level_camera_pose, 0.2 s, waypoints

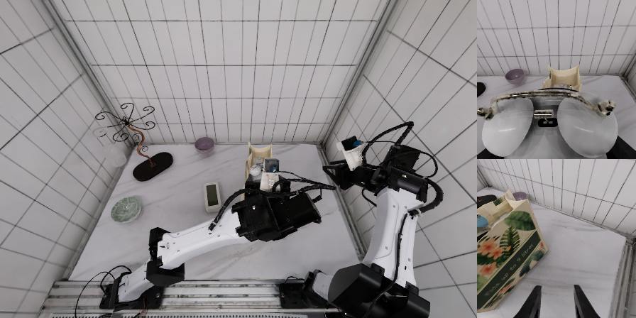R 307 487 383, -44 51 74, 87 2 50, 32. L 78 467 322, -2 29 96, 100 2 2, 78. Camera 800, 0 76 65, 100 0 0
R577622346456551574587502550032 L520617331498529596600502502078

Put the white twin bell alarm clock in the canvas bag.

R577622346456551574587502550033 L520623331495530595600505504072
